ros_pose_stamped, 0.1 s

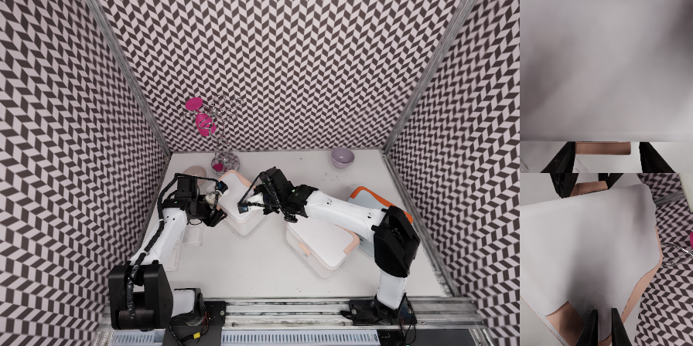R 346 103 171, 47 57 -67, 69 24 68, 10. L 313 239 133, 42 -40 -81, -69 -72 -1, 58. Camera -109 62 878, 63 2 -78, 0 -100 -3
right_pose: {position: {x: 0.3457, y: 0.1033, z: 0.1712}, orientation: {x: 0.470, y: 0.784, z: 0.401, w: 0.060}}
right_gripper: {position: 0.0098}
left_pose: {position: {x: 0.3134, y: 0.2391, z: 0.1329}, orientation: {x: 0.883, y: -0.357, z: 0.285, w: 0.111}}
left_gripper: {position: 0.0581}

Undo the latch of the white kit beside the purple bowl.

right_pose: {position: {x: 0.3381, y: 0.1005, z: 0.1567}, orientation: {x: 0.474, y: 0.794, z: 0.376, w: 0.050}}
right_gripper: {position: 0.0104}
left_pose: {position: {x: 0.3079, y: 0.2437, z: 0.1208}, orientation: {x: 0.895, y: -0.349, z: 0.256, w: 0.105}}
left_gripper: {position: 0.0592}
